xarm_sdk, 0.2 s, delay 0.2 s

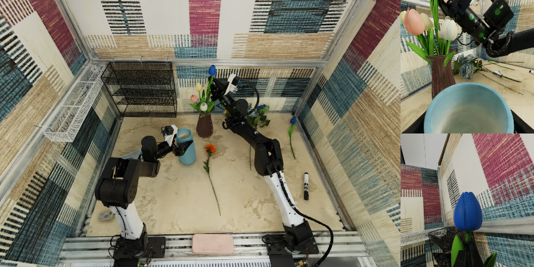R 614 3 370, 50 60 62, 84 -50 -20, 4. L 423 125 189, 57 -82 0, -82 -57 1, 77. Camera -115 65 884, 62 -1 -78, -2 -100 0
right.set_servo_cartesian([613.8, 2.9, 369.8, -17.7, -49.5, -107.0])
right.set_gripper_position(33)
left.set_servo_cartesian([422.6, 125.5, 188.7, 79.1, -89.1, 45.5])
left.set_gripper_position(708)

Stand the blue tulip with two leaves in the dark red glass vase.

right.set_servo_cartesian([611.8, 9.3, 310.2, -19.0, -51.9, -103.4])
right.set_gripper_position(0)
left.set_servo_cartesian([422.6, 125.5, 188.6, 78.8, -89.2, 45.8])
left.set_gripper_position(322)
